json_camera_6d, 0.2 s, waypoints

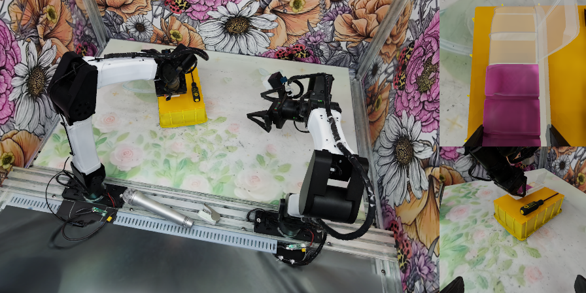R 114 -121 855, -83 -19 53, 49 -72 50, 95. L -172 -205 1029, -12 1 99, 98 -14 12, 54. Camera 852, 2 -56 -83
{"right": {"position": [0.114, -0.121, 0.855], "rotation": [-0.285, -0.674, -0.682, 0.485, -0.715, 0.503], "gripper": 0.095}, "left": {"position": [-0.172, -0.205, 1.029], "rotation": [-0.136, -0.991, -0.007, 0.983, -0.136, 0.123], "gripper": 0.054}}

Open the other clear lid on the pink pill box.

{"right": {"position": [0.114, -0.121, 0.855], "rotation": [-0.280, -0.675, -0.683, 0.486, -0.713, 0.505], "gripper": 0.095}, "left": {"position": [-0.166, -0.197, 1.042], "rotation": [-0.142, -0.990, -0.011, 0.983, -0.142, 0.116], "gripper": 0.013}}
